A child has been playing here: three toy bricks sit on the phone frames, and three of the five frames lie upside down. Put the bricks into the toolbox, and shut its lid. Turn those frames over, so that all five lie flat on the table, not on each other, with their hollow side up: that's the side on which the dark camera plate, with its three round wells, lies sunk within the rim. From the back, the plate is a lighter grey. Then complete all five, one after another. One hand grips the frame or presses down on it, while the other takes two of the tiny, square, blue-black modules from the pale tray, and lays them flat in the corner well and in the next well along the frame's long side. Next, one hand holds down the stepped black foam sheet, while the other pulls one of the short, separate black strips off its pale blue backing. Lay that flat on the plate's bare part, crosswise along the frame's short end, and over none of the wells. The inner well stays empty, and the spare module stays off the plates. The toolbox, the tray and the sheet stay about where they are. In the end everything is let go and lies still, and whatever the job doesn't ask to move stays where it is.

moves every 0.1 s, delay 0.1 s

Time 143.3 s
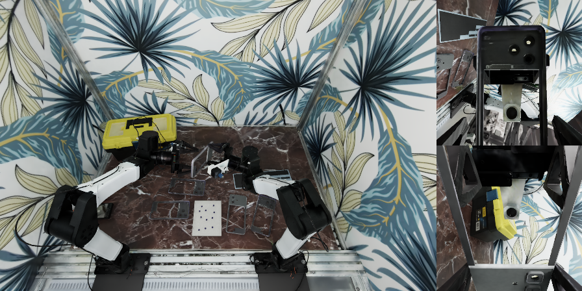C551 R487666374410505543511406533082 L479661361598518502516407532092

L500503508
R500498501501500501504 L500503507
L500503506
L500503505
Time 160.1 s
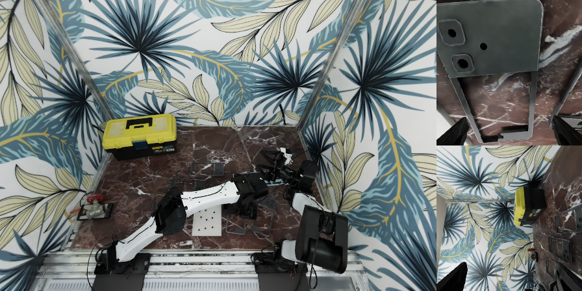C551 R541665366421500561500600500093 L521716323504600496597495478092

R504496503 L492499513505496504500
R503498502 L492499513505497504500
L492499512505497504500
L492500512505497504500
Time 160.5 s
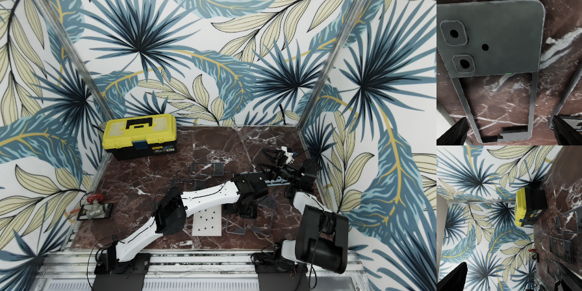C551 R542663367421499561499600501093 L521716324504600496598496479092

L492500510505497504500
L494500508504498503500
L497500504502499502500
hold
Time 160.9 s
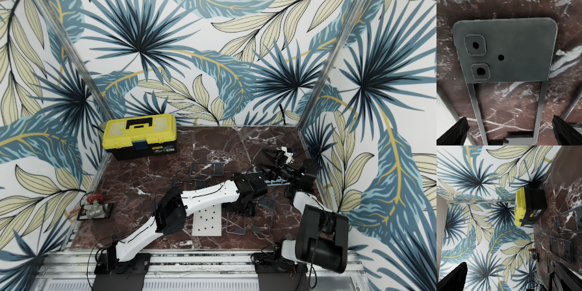C551 R542664367421499561499600500093 L519716326501600500598500482092

hold
hold
hold
L500502499
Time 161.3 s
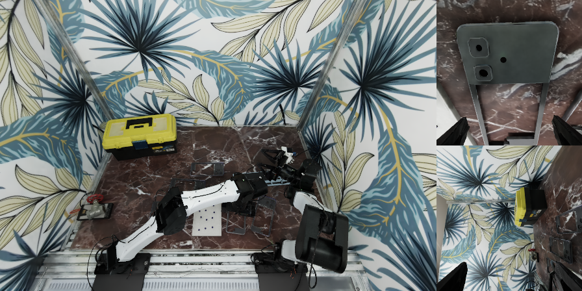C551 R542664367421499561500600500093 L519716327500600501598500482092

L499504499500499500500
L499506499
L499508498
L500509499
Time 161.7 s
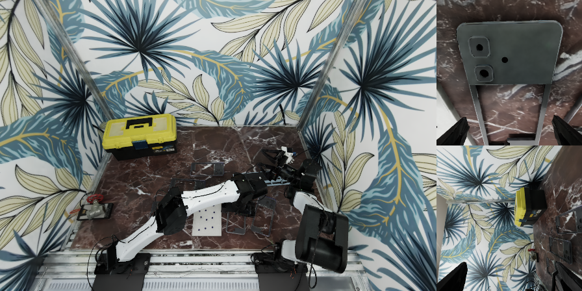C551 R542664367421499561500600501093 L518717327499600501598501482092

L502509500
L502508500
L502508500
L501507499
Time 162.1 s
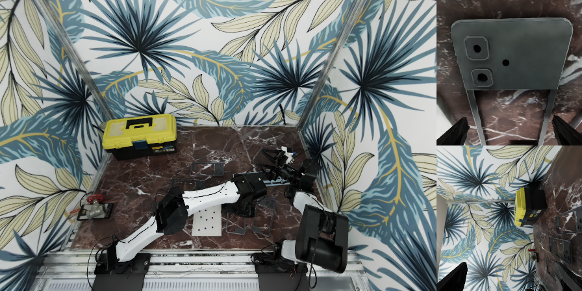C551 R542664367421499561500600501093 L518719326499600501599501483092

L502503500
L502501500
L502501500
hold
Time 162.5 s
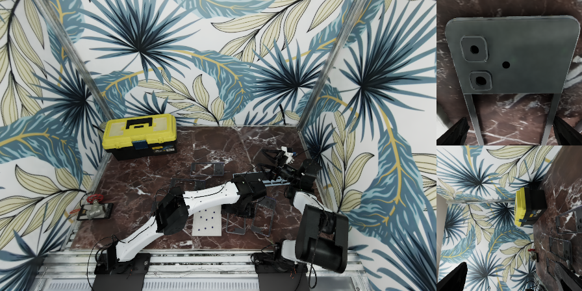C551 R542664367421499561500600501093 L518720326499600501599501483092

hold
hold
hold
hold
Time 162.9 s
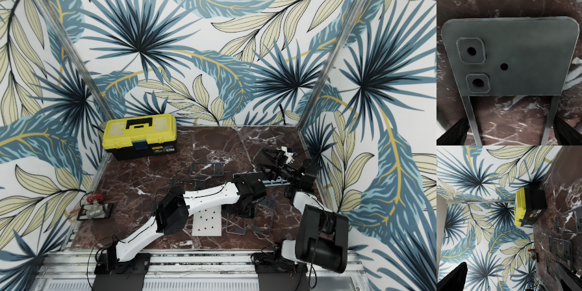C551 R542664367421499561500600501093 L518721327499600501599501483092

hold
hold
hold
L500499499500500499482
L500499500500500499482
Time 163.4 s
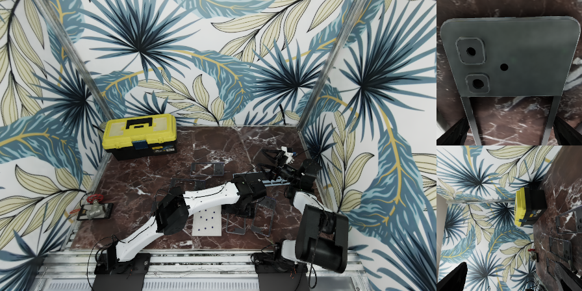C551 R542664367421499561500600501093 L519721327500600501599500483089

L498498499500500500490
L499498499499500500493
L499498499499500500493
L499498499499500500493
L501480500501500496490
L504462501503500492490
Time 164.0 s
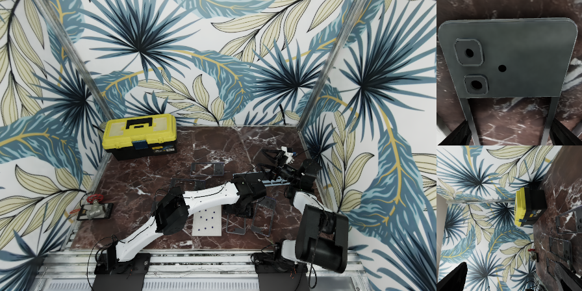C551 R542664367421499561500600501093 L519721327501600501599500483082

L507445503505500488490
L512431505506500484490
R486500488500491501500 L508431506508496476490
R473500475500483501500 L502439506509491470490
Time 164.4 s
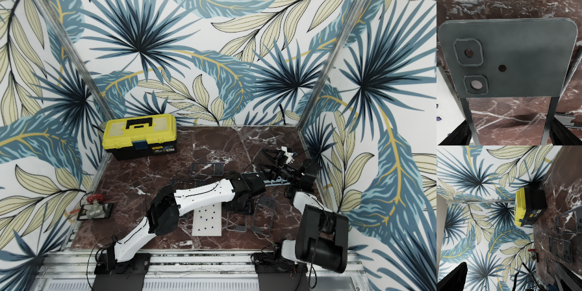C551 R542664367421499561500600501093 L519711327507600504598494483082

R461500464500476501500 L497447507510486461490
R454502457499472500500 L505446513511482451490
R453502452499470500500 L513443517511481443490
R454501451499470500500 L520438520512482439490
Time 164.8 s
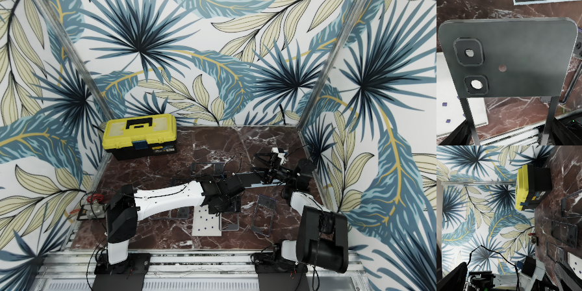C551 R532663360410499544499600502093 L508698325533594514595468495082

R455503454498471500500 L522432520511484437490
R456505457498473500500 L521427520511486436490
R460505468498481500500 L518422519511489435490
R464503479499489500500 L514417518512491435490
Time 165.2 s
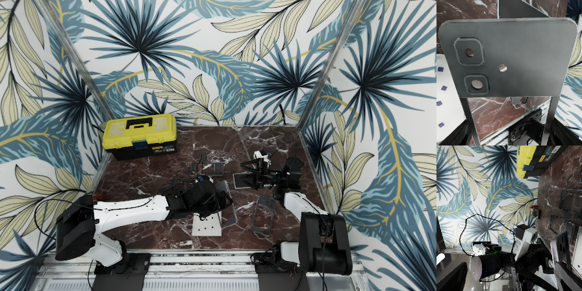C551 R517663349401499517499600502093 L504691327567568529569428507082

R466502489499496500500 L510412515512494434490
R467502496 L506407513513496433490
R478502500 L507414509513499447490
R489503503498503500500 L508424506512501460490
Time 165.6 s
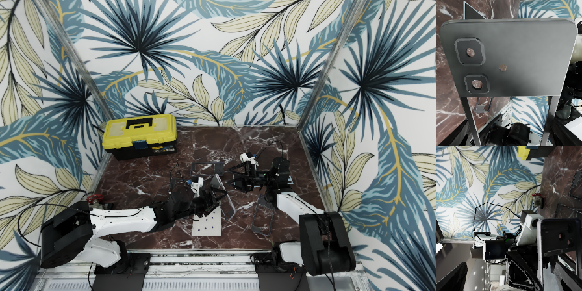C551 R506663344400499507499600503093 L503682331587530540529405509082

R496503503498503500500 L508441503510502473490
R498503501 L507458501508502482490
R497502499 L505471500506502488490
R497502499 L505478500505503491490
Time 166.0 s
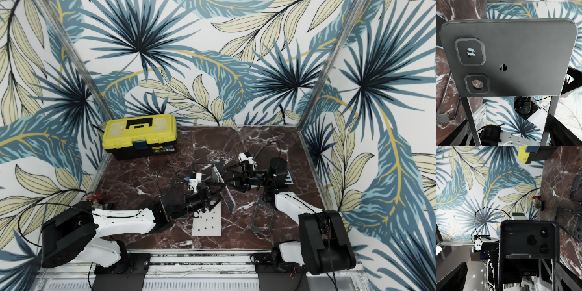C551 R505663345401499510499600503093 L504670333590508542507400504082

R498503498 L505481499504503492490
R499503498 L504483499504502493490
R499503498 L503484500504501494490
R499503498 L502486500503501496490
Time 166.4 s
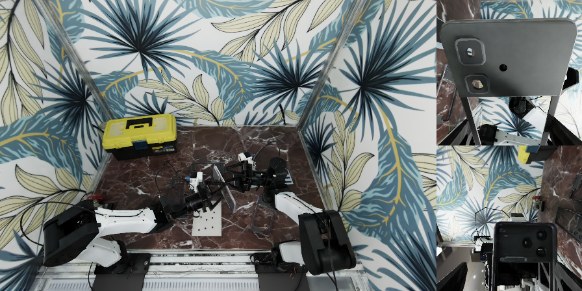C551 R505663345401499510499600502093 L505668332591504541503400503082

R500502499 L502491500502501498490
L501494501
L501495501
L501495502
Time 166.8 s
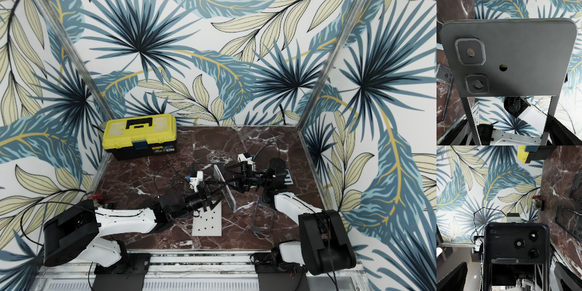C551 R504663345401499510499600501093 L505666332592501540500400501082

L501497501
hold
hold
hold
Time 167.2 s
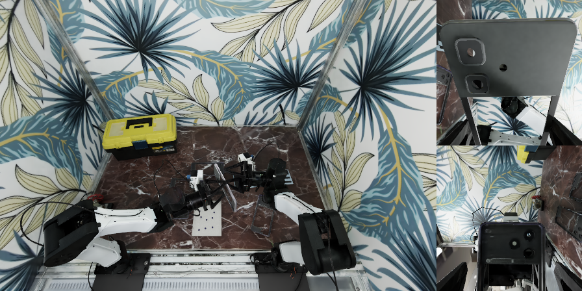C551 R504663345401499510499600501093 L506665332592500540499400501082

hold
R496499499498500500500
R492499499497500500500
R491499499497500500500
R491499500
R492499502
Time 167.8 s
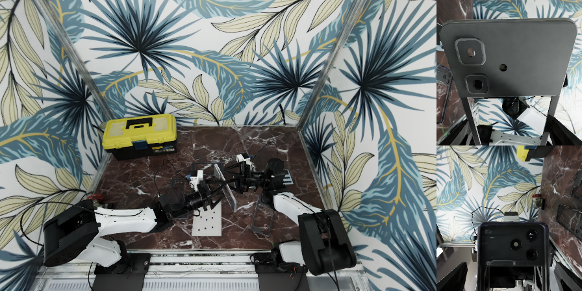C551 R503663344400499509499600500093 L506665332592501540500400501082

R492500503
R492500503
R492499503
R494497503
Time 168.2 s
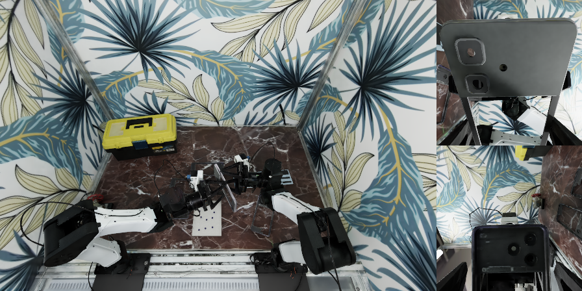C551 R501664344400499509499600498093 L506665332592501540501400501082

R496496503
R498495503
R498495502
R498495502
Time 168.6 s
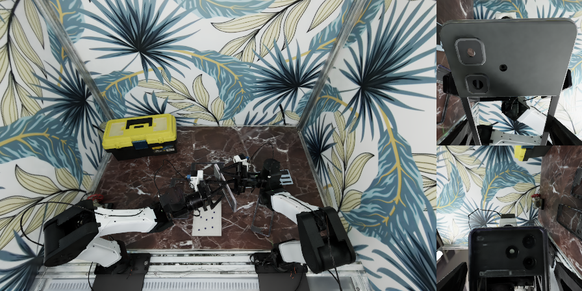C551 R500665345400500510499600497093 L506665332592501540501400501082

R498495502
R499495502
R500496502
R500497501
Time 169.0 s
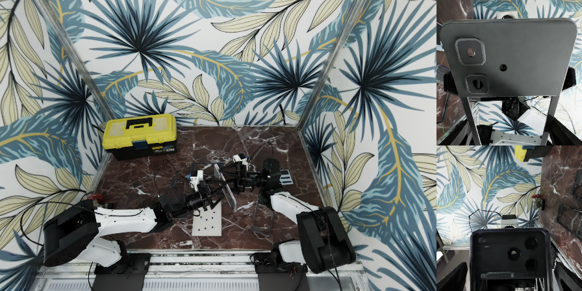C551 R499664345401499510499600497093 L506665332592501540501400501082

hold
hold
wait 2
R500500500500500501482
R500500500500500500482
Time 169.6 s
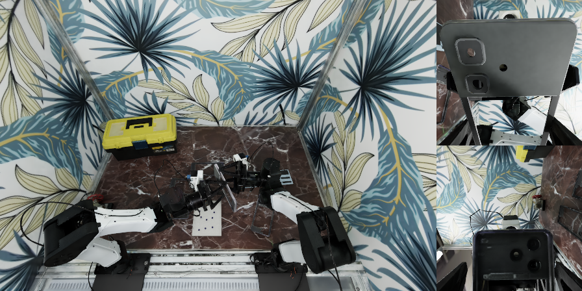C551 R499664345401499510499600498089 L506665332592500540500400501082

R500500499500500500490
R500500499500500500493 L500502500
R500500499500500500493 L500502500
R500500499500500500493
L500502500
hold
hold
hold
L500502500
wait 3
L500502500500500500514
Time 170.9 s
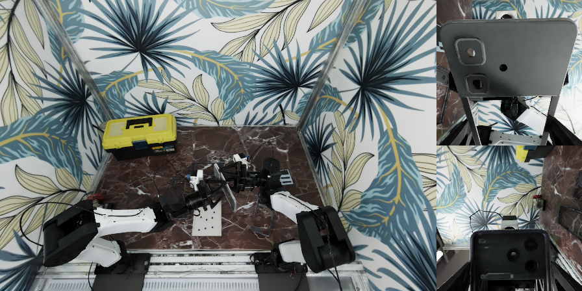C551 R499664345401499510499600498083 L506665333592500540500400500082

L500502499500500500512
L500502500500500500509
hold
hold
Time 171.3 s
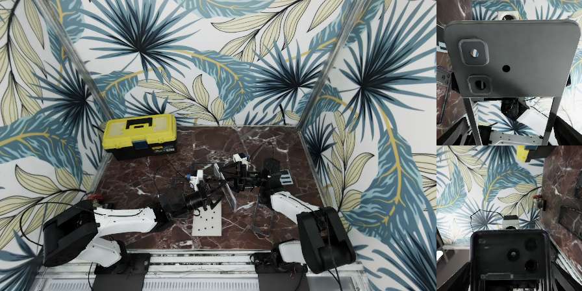C551 R499663345401499510499600498083 L506665333592500540500400500092

R500502500
R515504499 L485502493
R530506498 L471502487
R532511498498507497490 L455501480
R526515497498514495490 L449495477
R515522495497518489490 L447498475
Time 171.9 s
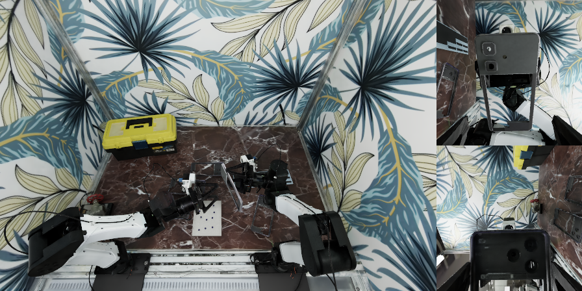C551 R507665346401500517500600497083 L496665329591499541499400500092

R511531500495522485490 L447505474
R511539507494525478490 L465511482497501504500
R510546507492525473490 L484516489496502505500
R512550507493524467490 L499520496495502506500
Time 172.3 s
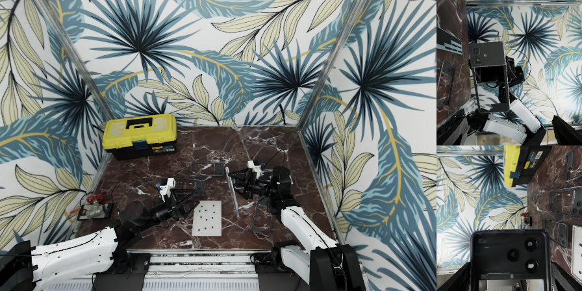C551 R509669344408512536511599496083 L480659322591492542493400496092

R514550507495523462490 L502522499495501507500
R517546508498520457490 L500517499496501505500
R519541509502518453490 L499509498498501503500
R522538509505516450490 L499507498
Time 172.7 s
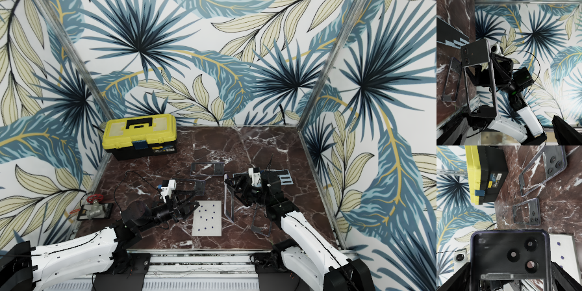C551 R510683343425543550542590486083 L480664322591498541498400500092

R524538509507514447490 L499504499
R527538509509511444490
R529535511511509442490
R530533510510506446490
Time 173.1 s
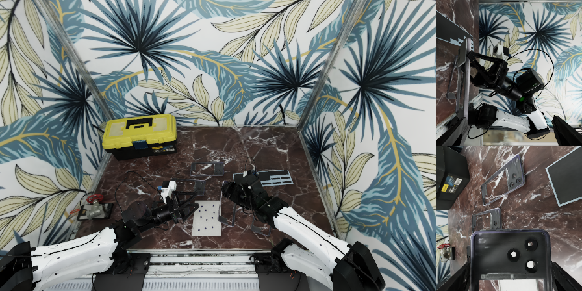C551 R511692342451567556574566486083 L480665322592500540500400501092

R529530510509504451490
R528531508503503462490
R524533505497502471490
R519529503495502480490
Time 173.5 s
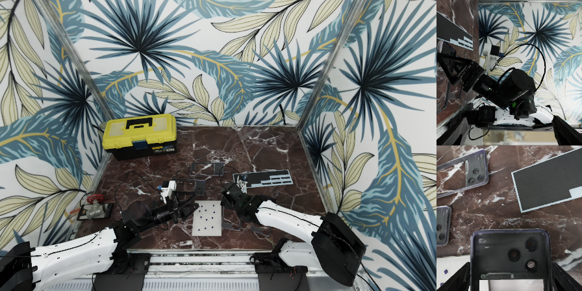C551 R517707342491581558597520487083 L480665322592500540500400501092

R513524501494501485490
R510516501496501489490
R508511502497501491490
R507508503498501493490
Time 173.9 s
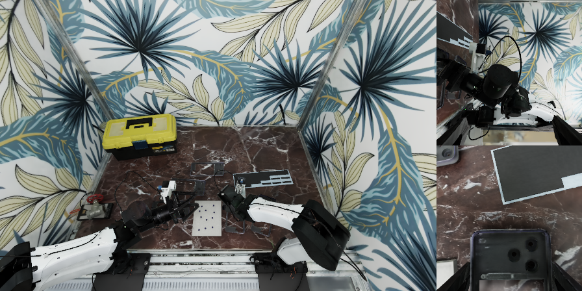C551 R520716341502585552599506487083 L480665322592500540500400501092

R507508502498501493490
R506505503498501494490
R505502504499501495490
R504499504500501496490
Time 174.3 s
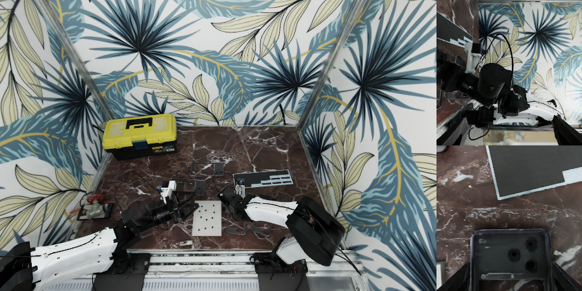C551 R521718341505586550599502487083 L480665322592500540500400501092

R504499504500501497490
R505500503500501496490
R504500502500501497490
R504500501
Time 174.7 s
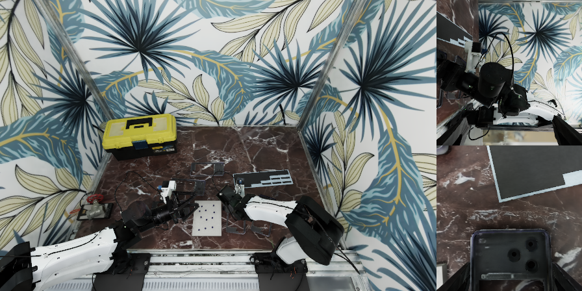C551 R521718341506586551599501487083 L480665322592500540500400501092

R503500500500501498504
R502500500500500499490
R501500500500500500493
R500501500500500500493
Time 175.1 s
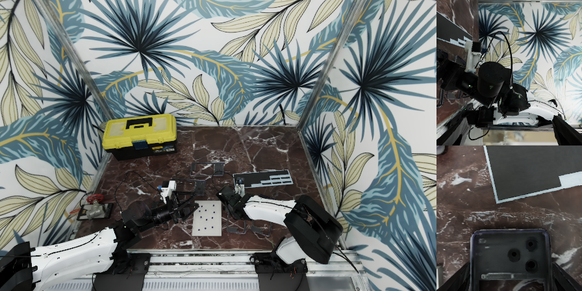C551 R521718341508586551599499486083 L480665322592500540500400501092

R500501500500500500493
R500501500500500500514
R500500500500500500512
R500501500500500500509
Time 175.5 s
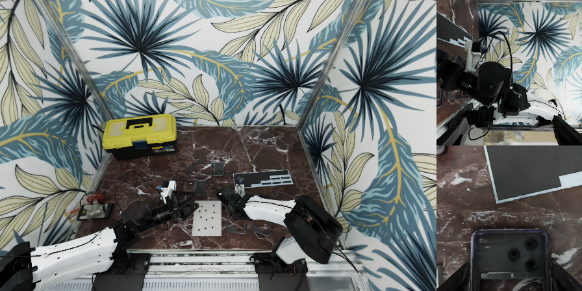C551 R521718341508586551599499486089 L480665322592500540500400501092

hold
hold
hold
R498490502503500504500 L496512525504494511485
R495480504506500507500 L492523549509488523485
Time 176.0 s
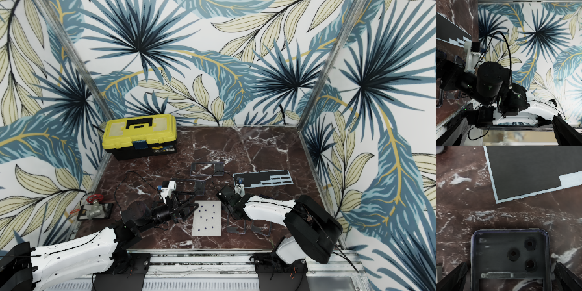C551 R521718341508586551599499486093 L480665322591500541500400500089

R493470506509500510500 L489532569511485533475
R492465507510500512500 L491533572512487538483
R486471497504495509491 L490536571510491541475
R479477487498490506491 L489537570509494543483
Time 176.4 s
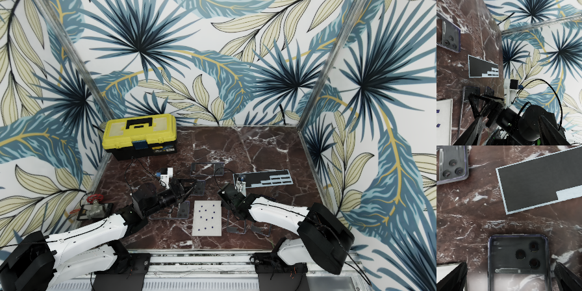C551 R519710344501582558599509487091 L476674344580521556529405494058

R464488467485479500473 L487539571507496545475
R449494451476470497478 L485541571505497546483
R443500438468465494466 L483543571502499546475
R446508430464464491477 L481544570499500547483
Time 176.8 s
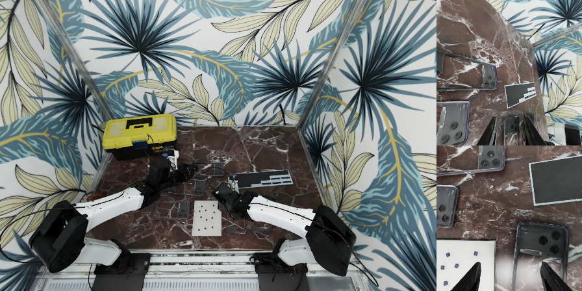C551 R507704338489586549599510504058 L474684368563545563564424490026

R457514430463467489470 L480547563495502545478
R464515433464469488482 L480549554492504543486
R483522448471480487490 L481550531490504533500
R498527461477488487500 L483550511488503524500
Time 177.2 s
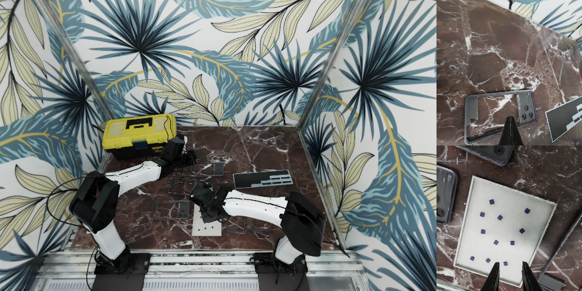C551 R491707324487597521595506531024 L472694389545564563586450489000

R509524472484494489500 L486548495488501517500
R509517480489497492500 L490544494489500512500
R504507485493498496500 L493531497492500509500
R502502488494498498500 L495520499495500506500
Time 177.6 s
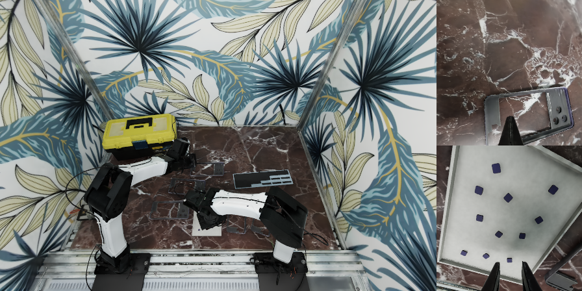C551 R491715317497600504592501538023 L468708391534576555593465491000

R501501488495498499500 L497511500497499505500
R501500489495498499500 L497507502497499504500
R501500489495499499500 L497509501497499504500
R501500489495499499500 L497511501497499504500
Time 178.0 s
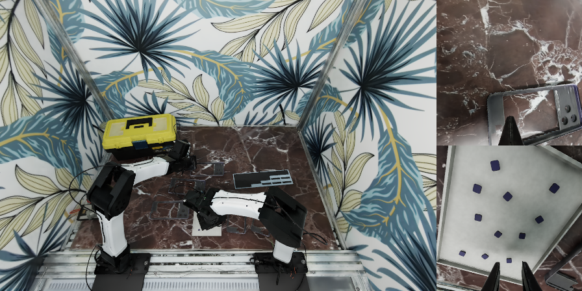C551 R491715317498600503592500539023 L468712391532579552594468491000

R500500490496499499500 L496513500496499504500
R500500493497499499500 L496514500496499505500
R500500497 L496512500497499504500
L497509500497499504500
